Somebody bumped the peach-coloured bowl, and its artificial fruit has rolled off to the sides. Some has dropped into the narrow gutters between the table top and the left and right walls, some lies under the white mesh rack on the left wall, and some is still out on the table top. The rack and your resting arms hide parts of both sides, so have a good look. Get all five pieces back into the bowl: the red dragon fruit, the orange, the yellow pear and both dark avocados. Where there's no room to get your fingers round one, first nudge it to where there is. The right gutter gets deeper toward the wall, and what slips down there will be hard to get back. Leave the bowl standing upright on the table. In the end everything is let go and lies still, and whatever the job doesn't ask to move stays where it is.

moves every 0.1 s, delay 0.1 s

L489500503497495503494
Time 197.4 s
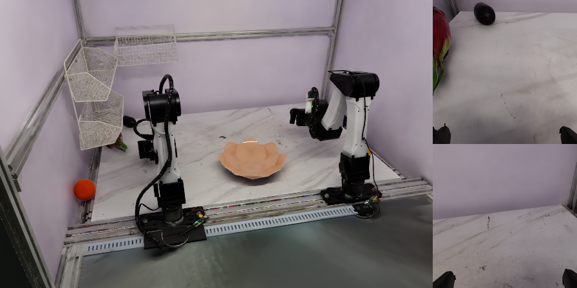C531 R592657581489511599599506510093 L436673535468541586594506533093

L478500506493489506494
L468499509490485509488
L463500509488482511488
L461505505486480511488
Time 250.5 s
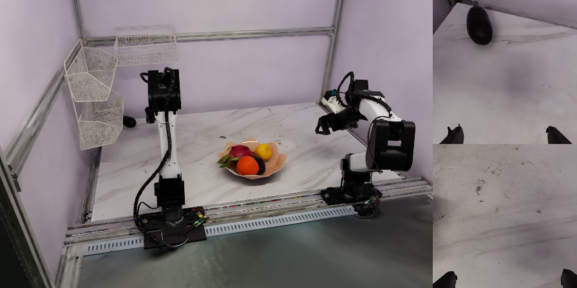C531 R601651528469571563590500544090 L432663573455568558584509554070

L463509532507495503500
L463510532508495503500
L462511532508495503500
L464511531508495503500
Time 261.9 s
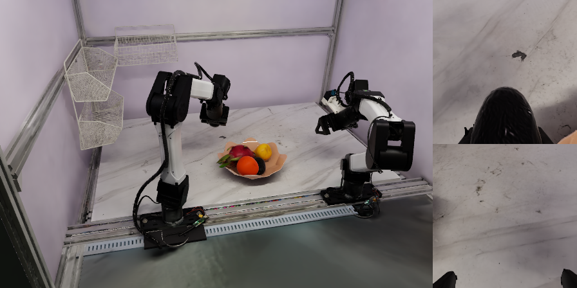C531 R601651528469571563590500544090 L498653543504578563598509483046

L532503460493510499500
L532502461493510499500
L531503462493510499500
L531503462493510500500
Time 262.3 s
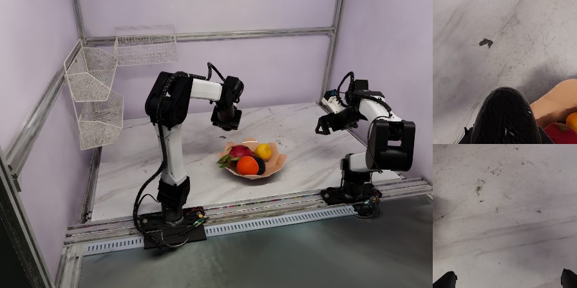C531 R601651528469571563590500544090 L510653534511580558595508471046

L531502463494510500500
L532501464494511499500
L532501466494511499500
L532501467494511499500
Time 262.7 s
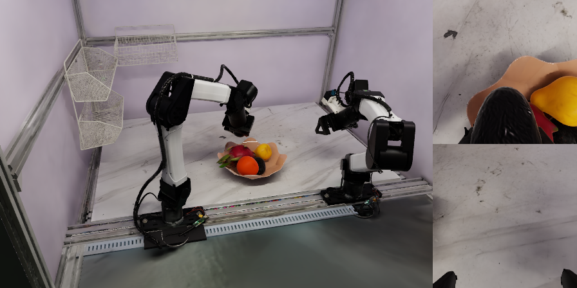C531 R601651528469571563590500544090 L522654524518583553591507458046

L532506467493511500500
L532513467492512501500
L531519468492512502500
L529525469491513502500
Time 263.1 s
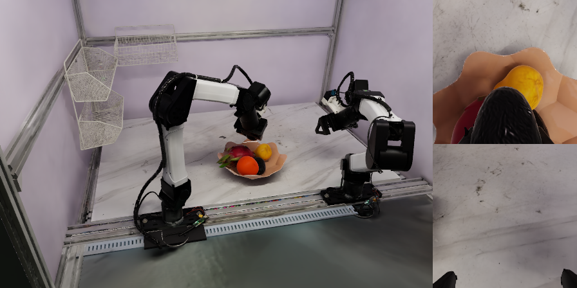C531 R601651528469571563590500544090 L534654515526584548584504447046

L529527471491513502500
L527527475492513501500
L523531481493513501500
L519534485493513500500
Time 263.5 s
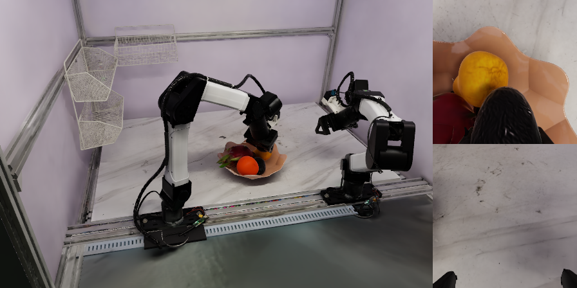C531 R601651528469571563590500544090 L543662507529588538577502437046

L512533490494511501500
L505532491494509502500
L500523491496507502500
L498515492497505501500
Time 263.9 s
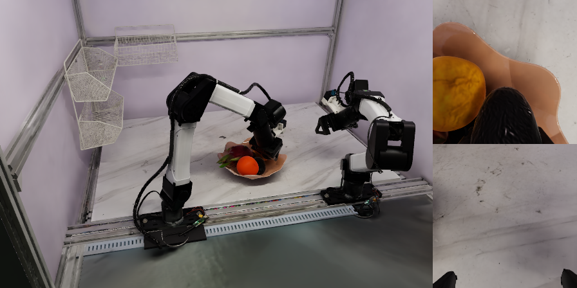C531 R601651528469571563590500544090 L547669506532589533572500430046

L497511492497504501514
L496510492497503501512
L495511492497502502508
L494511491496502503500
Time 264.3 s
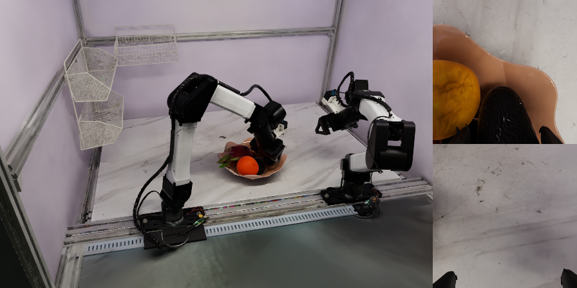C531 R601651528469571563590500544090 L548670506533589532570499429058

L494509493497502503500
L496506495498501502500
L496494496
L498481498
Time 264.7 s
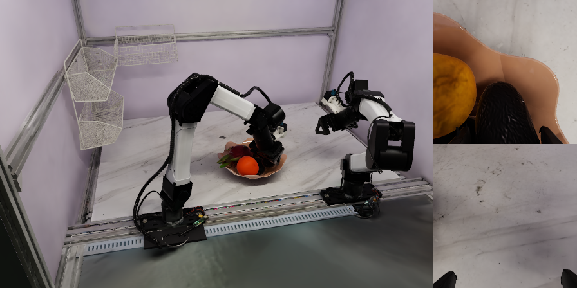C531 R601651528469571563590500544090 L547672505533590530569499428058

L496462499499500502500
L495444500500499502500
L482436496501498505521
L468435491502496508521
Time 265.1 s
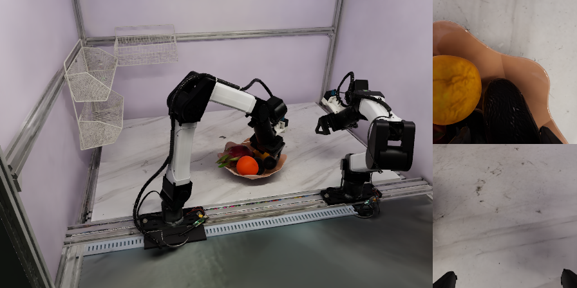C531 R601651528469571563590500544090 L547664505530591529569500428063

L457444486501495512525
L453452486501495514514
L464469490501496512508
L474482493501496508500
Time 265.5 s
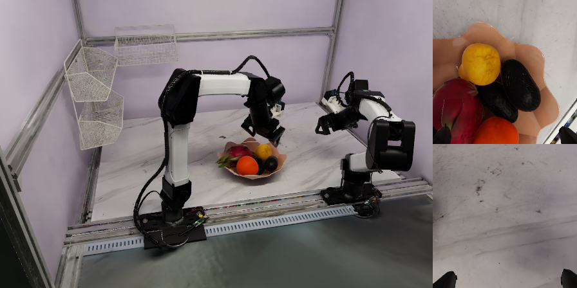C531 R601651528469571563590500544090 L539648502523593530570505429092

L484489496501497505500
L490490498502497502500
L494488500502498501500
L496487501503498500500
